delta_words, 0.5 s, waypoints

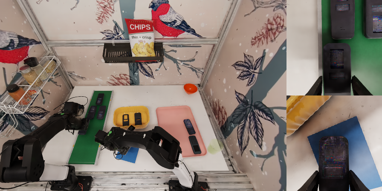R -117 795 335, 14 92 36, 81 11 -57, 46. L -394 769 449, -3 92 39, 100 3 0, 46. Camera 847, -1 74 68, 100 1 0

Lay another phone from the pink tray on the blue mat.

R right 13 down 26 near 3 tipnear 1 cw 1 tipright 6 close 11 L right 3 down 18 near 2 tipnear 2 cw 1 tipright 2 close 10
